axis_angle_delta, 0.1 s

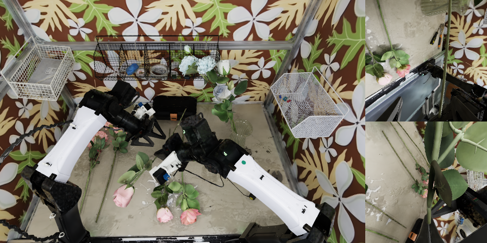R 229 15 321, 25 81 -53, 42 41 81, 0. L 288 25 314, -13 -73 -67, -3 -67 74, 63. Camera -97 -56 899, 62 -1 -78, -2 -100 0

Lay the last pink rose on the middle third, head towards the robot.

right position: 0.0 0.5 -0.9; rotation: -0.79 0.52 0.33 1.6; gripper: 0.0
left position: -0.2 -2.3 -1.0; rotation: -0.68 -0.73 -0.08 2.0; gripper: 6.4
